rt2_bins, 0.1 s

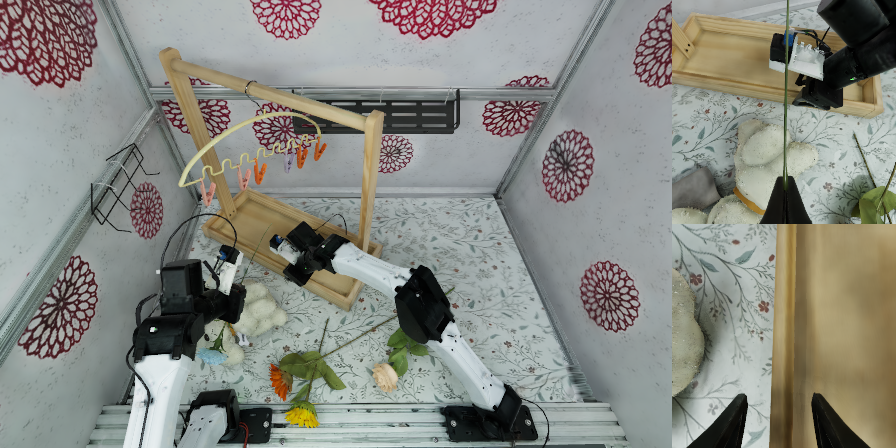R 388 177 62, 26 48 -84, 87 -49 0, 50. L 234 272 232, 68 -26 -69, -34 -94 1, 1. Camera -122 59 891, 64 -1 -77, -1 -100 0

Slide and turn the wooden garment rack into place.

0 128 128 126 128 128 128 118 128 128 128 128 128 128 255
